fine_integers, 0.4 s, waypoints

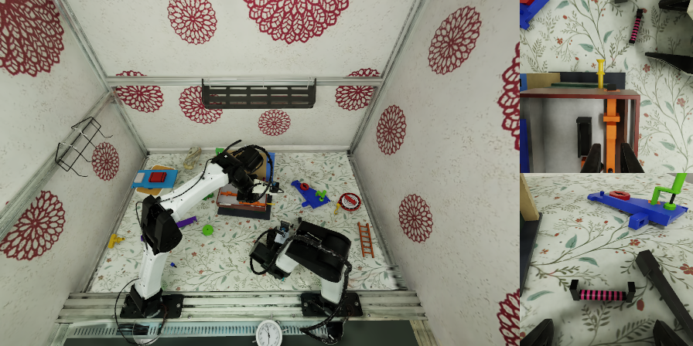R 261 -169 20, 88 -32 -36, -34 -94 1, 74. L 337 -47 173, 11 -34 -93, -98 12 -16, 15. Camera -130 -64 879, 64 0 -77, -1 -100 0
26148,-16858,1963,23968,-4078,16425,7414,33672,-4741,17259,19303,-22492,5056,1464

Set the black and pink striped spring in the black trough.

25157,-16400,3380,23575,-4521,16863,7530,33673,-4738,17265,19286,-22511,5060,1422
